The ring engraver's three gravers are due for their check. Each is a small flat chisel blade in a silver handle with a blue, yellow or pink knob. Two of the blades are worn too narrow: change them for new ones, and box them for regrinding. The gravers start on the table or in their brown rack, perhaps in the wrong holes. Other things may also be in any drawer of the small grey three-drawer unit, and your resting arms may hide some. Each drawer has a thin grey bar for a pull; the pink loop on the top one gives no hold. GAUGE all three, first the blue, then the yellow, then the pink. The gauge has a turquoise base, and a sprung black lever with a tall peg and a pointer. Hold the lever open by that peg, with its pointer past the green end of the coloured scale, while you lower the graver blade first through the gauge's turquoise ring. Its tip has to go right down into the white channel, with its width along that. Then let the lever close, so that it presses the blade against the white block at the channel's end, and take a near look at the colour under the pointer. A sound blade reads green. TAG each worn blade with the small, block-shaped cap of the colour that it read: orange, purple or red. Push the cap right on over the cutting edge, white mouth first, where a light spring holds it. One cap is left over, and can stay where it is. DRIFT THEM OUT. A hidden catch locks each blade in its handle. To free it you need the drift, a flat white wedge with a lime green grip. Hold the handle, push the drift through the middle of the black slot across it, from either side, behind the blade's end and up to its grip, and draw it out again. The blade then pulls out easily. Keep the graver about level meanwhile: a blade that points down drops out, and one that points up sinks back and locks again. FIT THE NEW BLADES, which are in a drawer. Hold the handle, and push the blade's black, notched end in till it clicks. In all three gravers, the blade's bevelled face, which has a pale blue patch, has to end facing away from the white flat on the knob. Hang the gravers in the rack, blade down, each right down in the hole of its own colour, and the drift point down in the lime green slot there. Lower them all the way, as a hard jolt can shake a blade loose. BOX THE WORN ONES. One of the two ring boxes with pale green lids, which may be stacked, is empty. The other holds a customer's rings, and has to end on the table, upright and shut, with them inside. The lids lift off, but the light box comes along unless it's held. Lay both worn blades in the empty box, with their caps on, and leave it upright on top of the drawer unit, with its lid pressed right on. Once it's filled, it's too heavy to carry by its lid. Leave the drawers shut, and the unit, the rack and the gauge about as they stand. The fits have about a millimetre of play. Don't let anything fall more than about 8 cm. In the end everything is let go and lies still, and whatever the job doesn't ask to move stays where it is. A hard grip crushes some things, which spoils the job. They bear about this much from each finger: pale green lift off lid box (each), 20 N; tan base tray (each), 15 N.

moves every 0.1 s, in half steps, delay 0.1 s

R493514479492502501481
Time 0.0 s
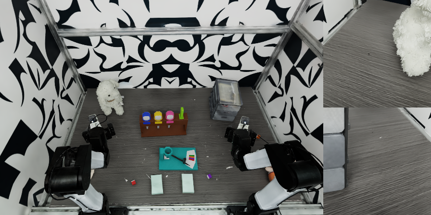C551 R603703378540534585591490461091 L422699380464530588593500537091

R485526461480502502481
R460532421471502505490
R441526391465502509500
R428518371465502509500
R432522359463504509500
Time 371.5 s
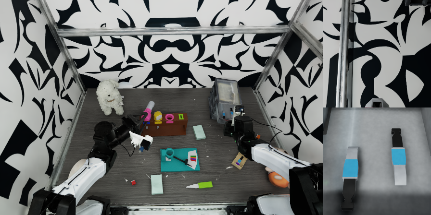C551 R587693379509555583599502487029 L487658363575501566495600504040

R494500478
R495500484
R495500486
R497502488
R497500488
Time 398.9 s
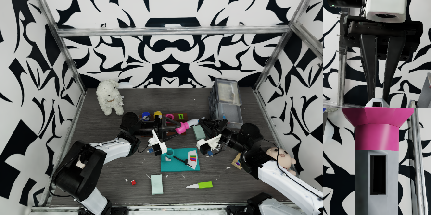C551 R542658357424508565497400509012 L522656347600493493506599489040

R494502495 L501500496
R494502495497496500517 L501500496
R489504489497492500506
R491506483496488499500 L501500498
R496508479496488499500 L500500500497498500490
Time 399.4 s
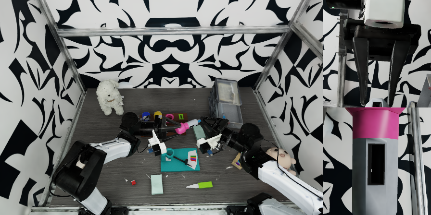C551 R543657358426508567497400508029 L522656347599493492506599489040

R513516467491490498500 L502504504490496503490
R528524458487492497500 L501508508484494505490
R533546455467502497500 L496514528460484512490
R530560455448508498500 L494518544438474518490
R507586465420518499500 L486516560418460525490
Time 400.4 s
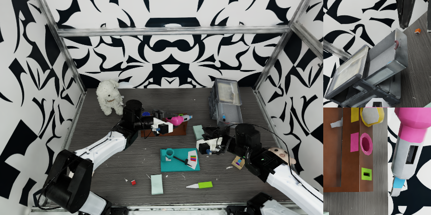C551 R546668350439545566501418557029 L519660361596519520500573431040

R484526485460510502500 L461518553406442546490
R484510488475502503500 L459524549406442549490
R485500491484498505500 L458536544407442552490
R485498491489496504500 L457540532409444556490
R485496491491494505500 L464530530417448555490
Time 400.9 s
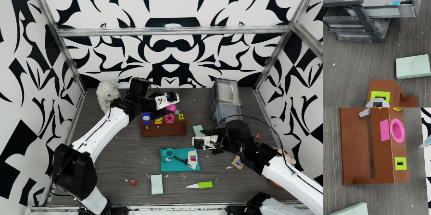C551 R546673349446558561505430571029 L514657376576555534518532407040

R485496491494494505500 L469518527427454552490
R482494491494494505500 L486516522448468538490
R482494491494494505500 L496520515465482526490
R486496492495494504500 L500534497474492518490
R492498494498496503500 L505536494480498512490
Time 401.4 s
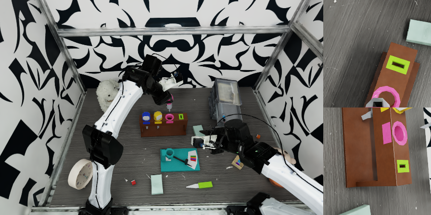C551 R544673349445559559505431573029 L512657388553579530536510407040

R496502495 L507530488485500509490
R498502496 L510520490492502504490
L512508491496504502490
L511502493
L511500493
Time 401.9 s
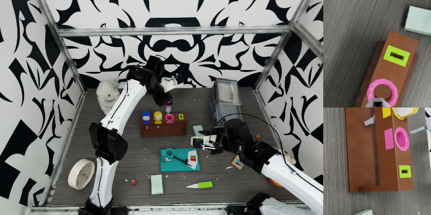C551 R543672348443559558505432574029 L512661389549584525538506408040

L511500493
L511500493
L511500493
L511500493
L506500495
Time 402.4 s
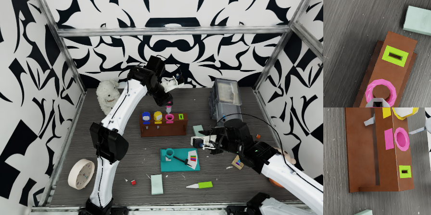C551 R543672348443558558505432573029 L512661388549584525537506407040

L502500497
hold
hold
hold
hold
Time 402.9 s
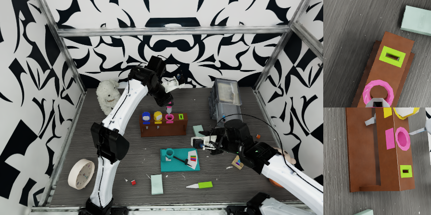C551 R544673348443559558505432574029 L513661388548584524537505407040

hold
hold
hold
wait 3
L500504500497500500490
L502508501
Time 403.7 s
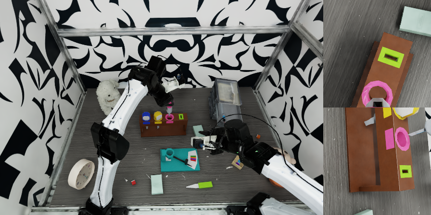C551 R544673348443558558505432573029 L513661388549584524536505407040

L503510502
L504512505
L504512505
L502514507
L502514504
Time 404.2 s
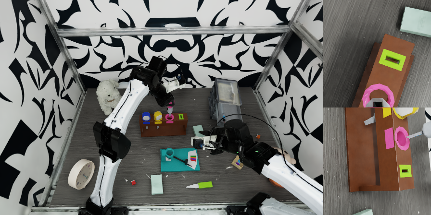C551 R544673348443558558505432573029 L514663389549584523536504407040

L502518504
L502524504
L502522501
L502512501502498501490
L500506503
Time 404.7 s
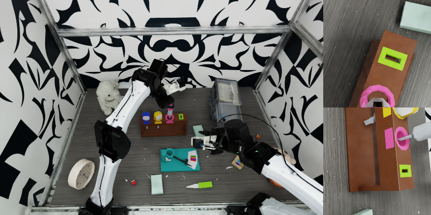C551 R544673348443558558505432573029 L514668389548585520536502407040

L500500503
L498504499502498501490
L497500498
L495502496
L496502495
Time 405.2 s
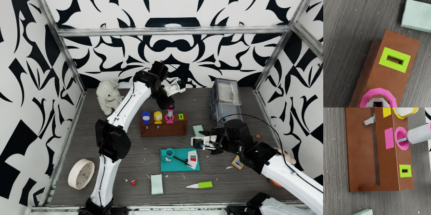C551 R544673348443558558505432573029 L515671390548586520536502407040

L496494495502498501490
L497484498
L497484500
L497488500503498500490
L497492500
L497496500
L497496500
L497496500
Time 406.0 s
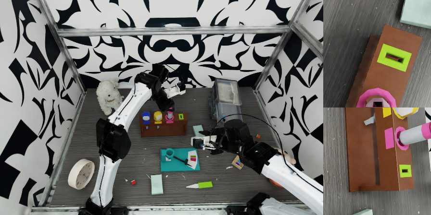C551 R544673348443558558505432573029 L515674390547586518536501407040

L498496499
L497496498
L497498498
L497498498
L497496498
L497492498
L498488499
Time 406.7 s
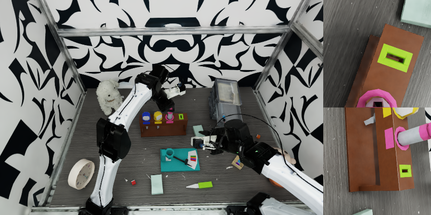C551 R544673348443558558505432573029 L515676390547587518536500407040

L497488498
L497488498
L496486499
L497488500
L499494502
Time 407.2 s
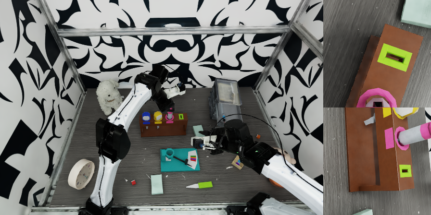C551 R544673348443558558505432573029 L514675390547586519536501407040

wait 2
L500502500499500502490
L502504501
L502508501
L502512501496500502490
L502514504
L502518504
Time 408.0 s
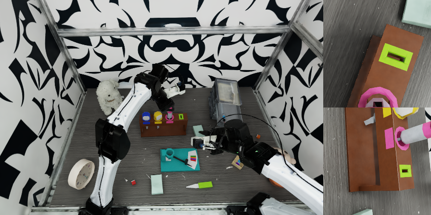C551 R544673348443558558505432573029 L514674390547586520536502407040

L504526505
L504540505495500504490
L505544506495500504490
L505550506495500504490
L504550505
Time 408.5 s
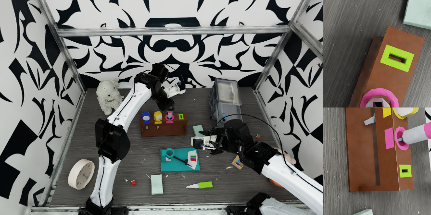C551 R544673348443558558505432573029 L514674390547586520536502407040

L504548505
L504540505
L502532507
L504530505
L502528504
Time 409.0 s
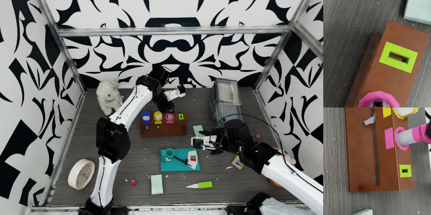C551 R544673348443558558505432573029 L515680390546587518536501407040

L502524504
L502522504
L500518503
L500518503
L500516503
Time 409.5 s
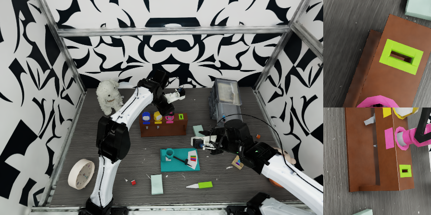C551 R544673348443558558505432573029 L515684390545588517536500407040

L500512503
L500514503
L500516503
L500516503
L499516502
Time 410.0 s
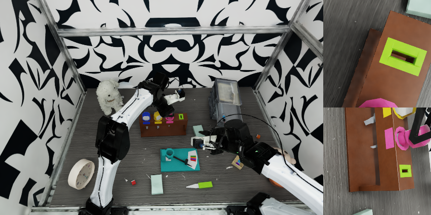C551 R544673348443558558505432573029 L515687390545587518536500407040

L498514503
L498514503
L498512503
L497514500
L496514499
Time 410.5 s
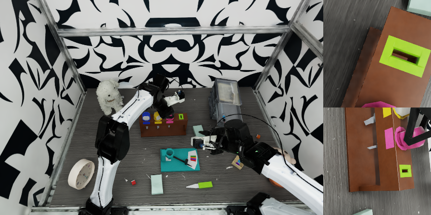C551 R544673348443558558505432573029 L515689390545587518536500407040

L496512499
L497506500
L498506499
L498506499
L498506499
L498506499
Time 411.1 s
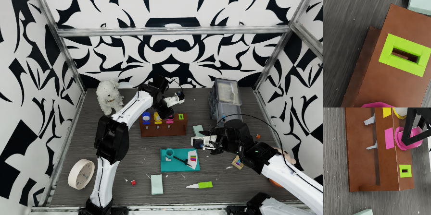C551 R544673348443558558505432573029 L515690390546587518536501407040

L498506499
L498506499
L500506500
L500506500
L500506500
L500506500
L500506500
L500506500
L500506500
L500506500
L500506500
L500506500
L500506500
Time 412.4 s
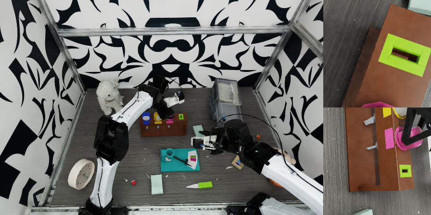C551 R544673348443558558505432573029 L515690390546587519536501407040

L501506498
L500506500
L500504500
L500504500
L500504500
L500504500
L500504500498498499514
L500504500
L500504500
L498506499497498500489
L498506496497500500489
L497506498497500500493
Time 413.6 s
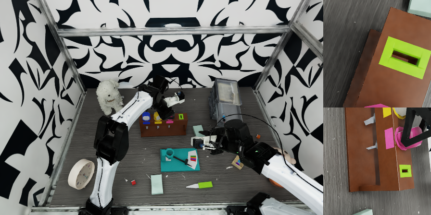C551 R544673348443558558505432573029 L515690390547586519536501407045

L497506498
L497506498
L497506498
L497504498
hold
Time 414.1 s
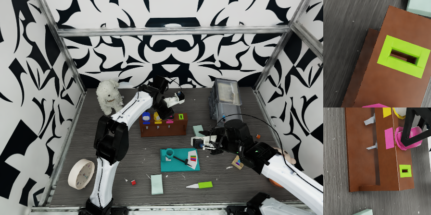C551 R544673348443558558505432573029 L515690390547587518536501407041

L498502499499500502527
L498500499499500502527
L495496494499500502514
L492490491498500503500
L484470488
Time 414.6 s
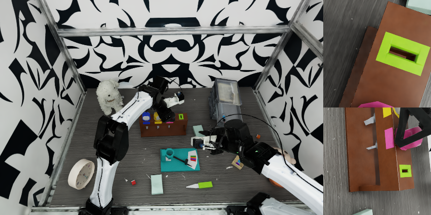C551 R544673348443558558505432573029 L514691389546587518536500407067

L477450487498498503500
L453428489500488503500
L435410490502478504500
L395414479501462508494
L365416471500448513494
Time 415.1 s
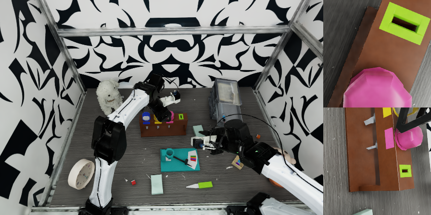C551 R544673348443558558505432573029 L507687387543589515541496409066

L353432464496442515500
L355446465495442516500
L387462473496456515500
L417472476496466512500
L449474484501480508500
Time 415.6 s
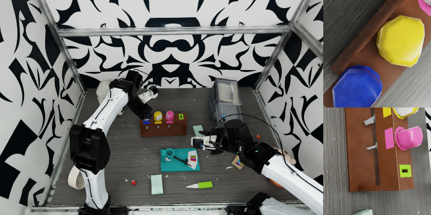C551 R544673348443558558505432573029 L482678383530593522568496427062

L470474487502488507500
L480474490506492505500
L486472492506494505500
L488470493508496503500
L488470496508496503500
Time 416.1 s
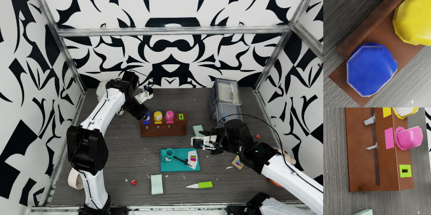C551 R544673348443558558505432573029 L478679381527594521572495431062

L490470497508496503500
L492472497509498502500
L494480498506498502500
L497490500
hold
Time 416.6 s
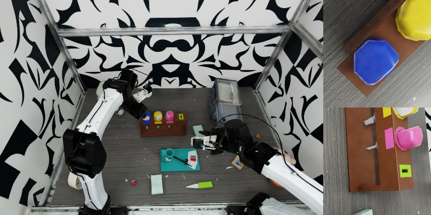C551 R544673348443558558505432573029 L477675381525593525573499432062

L500506503
L503504502
L503504502
L503504502
L503504502
L503504502
L503504502
L503504502
L503504502
L503504502
L502502501
hold
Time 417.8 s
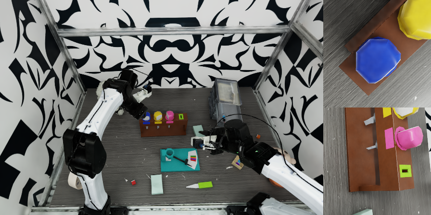C551 R544673348443558558505432573029 L477675381525594525573499432062

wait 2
L510504513503500500500
L519510528504500501500
L534524544510500500500
L544536554516500499500
L535542537514500501500
L519546518510500500500
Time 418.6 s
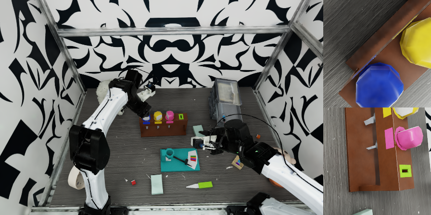C551 R544673348443558558505432573029 L482678386525593528573501431062

L504540505
L499526504
L498506506
L498502506
L497502500
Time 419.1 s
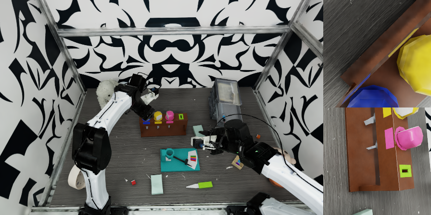C551 R544673348443558558505432573029 L484684387525592530572503431062

L496502499
L497512498499498502500
L498520499496498502500
L500528500495500504500
L500534503492500504500
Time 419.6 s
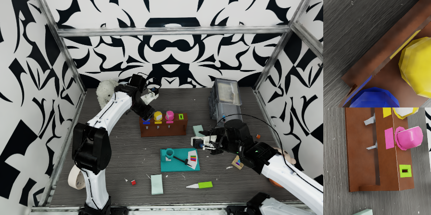C551 R544673348443558558505432573029 L484685388525592530573503431062

L500542503492500504500
L500540503492500504500
L500526503
L500516503
L499510502
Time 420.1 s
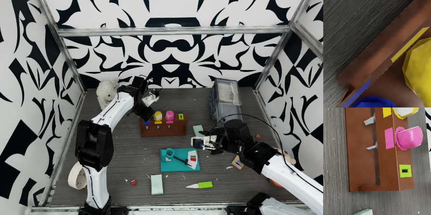C551 R544673348443558558505432573029 L485690388524594526573501431062

L499508502
L499508502
L499508502
L499508502
L499508502
L500506500
hold
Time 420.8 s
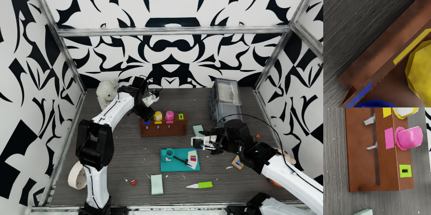C551 R544673348443558558505432573029 L484691388523594526573501431062

hold
hold
L498500499499500502487
L498500499499500502488
L498500499500500500493
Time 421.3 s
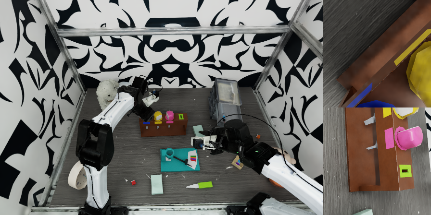C551 R544673348443558558505432573029 L484691389523594526573501431053

hold
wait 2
L501500498498500499494
L501498498498500499494
L501500498498500499492
L502500497498500499494
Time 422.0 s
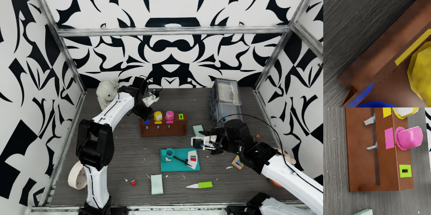C551 R544673348443558558505432573029 L484691389523594526573501431043

L502500497500500500460
L502500497498500499460
L501500498498500499461
L501500498498500499461
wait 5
R512504484495500496507 L500498497
R526506467492498494507 L500496497
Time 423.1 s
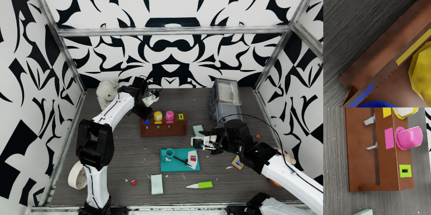C551 R544673348443559558505432573031 L484691389523594526573502432040

R557498440489502491500 L501488496497500500490
R581492421489504489500 L501482493
R611494442481516482500 L499472494
R627504470474526475500 L496464495
R638508506465538470500 L498454493
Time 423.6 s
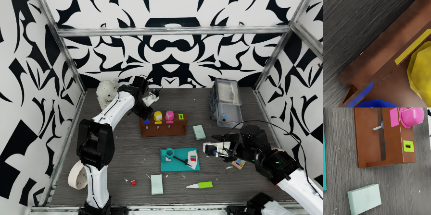C551 R557668339450562560507433574035 L484690389523594525573501432040

R639510520463540469500 L496450492
R641514524458542470500 L496450492
R641512524455542473500 L498450493
R641510524454542477500 L498452493
R644508523453544479500 L496454492499502502490
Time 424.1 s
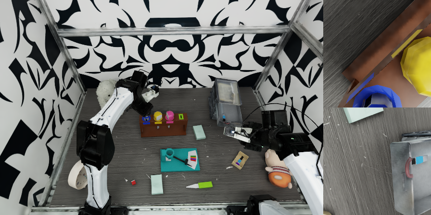C551 R586668348482581556524449583035 L484682388523594525573501432040

R645506519451544482500 L496452492
R642506516449544484500 L496448492498500503490
R642508519449542488500 L495442491
R639508520448542492500 L495440491
R623528527457534497500 L494440495504500501490
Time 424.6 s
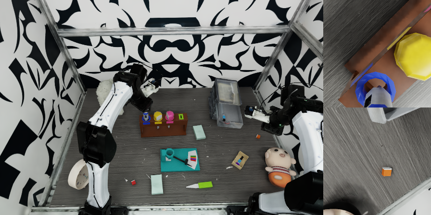C551 R615667359505594533546468583035 L484673387522595523573499432040

R604548533462526501500 L492440497506500499490
R568590530469516504500 L494448501508500499490
R546616536475508506500 L496452505510500500490
R530636533478504506500 L498468506510502500490
R524648534478504508500 L498478509507500501490
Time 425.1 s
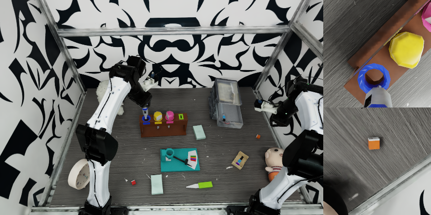C551 R632680369508599515557483580035 L484663386524594525573500432040

R524644528478504508500 L498486509507500501490
R520634523479504507500 L499486512509500502490
R514602511482504506500 L499486512510500500490
R512576501484504505500 L499486512510500500490
R506548492486504505500 L499486512510500500490
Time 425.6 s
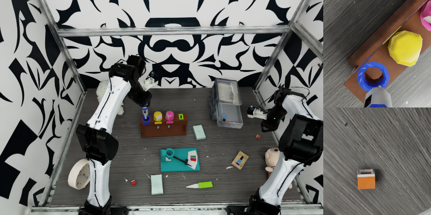C551 R635705377504600505558494582035 L484663386523594524573500432040

R504530488489504504500 L499486512510500500490
R504518488490504503500 L499488512507500501490
R503514487490504503500 L497488508507500501490
R504514485490504503500 L496490505
R504512485490504503500 L498492503
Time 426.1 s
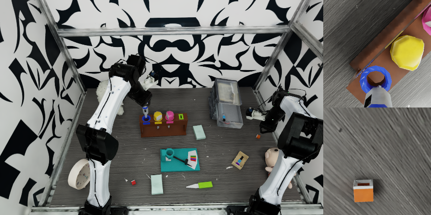C551 R635709377504600503558495582035 L484662387524593527573501432040

R504512485490504503500 L497492500
R502512484490504503500 L498494496
R502510484490502503500 L498494496
R501504486493502502500 L499494494
R500500490 L498494496
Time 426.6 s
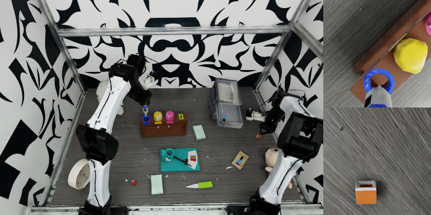C551 R636710377503600500558498581035 L484662388523593528573502432040

R499498494 L498496496
hold
hold
hold
hold
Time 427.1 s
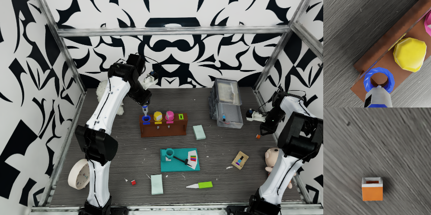C551 R636710375503600499559499581035 L484661388524593529573502432040

R498506506504498498500
R497514510505496496500
R494530511506496495500
R489546507506494495500
R490548497502496497500
R490542497501496498500
R493528502
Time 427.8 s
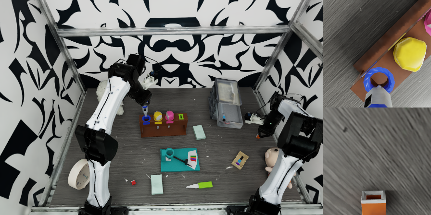C551 R636716375504600500558498581035 L484661388524593529573502432040

R493522502
R492518501
R491518498
R490516497
R490516497
